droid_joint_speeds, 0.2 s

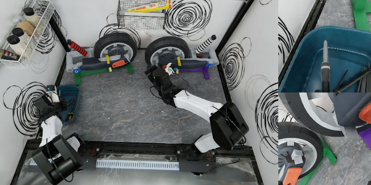R joints 39 87 52 9 23 70, 389 -76 196, 89 21 -40, -22 -58 -78, 88. L joints 39 56 20 -4 13 19, 250 458 99, 73 29 -62, 28 -95 -11, 10. Camera -130 -11 886, 49 2 -87, 3 -100 0

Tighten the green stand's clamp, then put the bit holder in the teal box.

[-0.26, -0.44, -0.11, -0.51, -0.18, -0.45, 0.00, 0.19, 0.04, 0.06, -0.11, 0.27, -0.05, 1.00]
